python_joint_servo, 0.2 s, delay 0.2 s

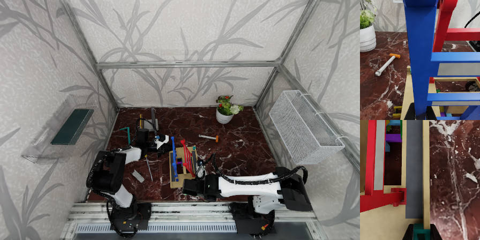R joints 80 86 55 -52 28 74, 122 -47 94, 49 4 -87, 9 -100 0, 16. L joints -9 94 39 15 72 39, 294 94 141, 7 -98 -20, -100 -7 0, 9. Camera -119 46 888, 64 1 -77, 0 -100 -1
right.servo_j([1.402, 1.504, 0.964, -0.900, 0.489, 1.287])
right.gripper.move(0.016)
left.servo_j([-0.162, 1.646, 0.685, 0.255, 1.260, 0.677])
left.gripper.move(0.009)

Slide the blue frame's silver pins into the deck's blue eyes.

right.servo_j([1.402, 1.504, 0.966, -0.902, 0.487, 1.287])
right.gripper.move(0.007)
left.servo_j([-0.168, 1.621, 0.658, 0.259, 1.255, 0.673])
left.gripper.move(0.000)
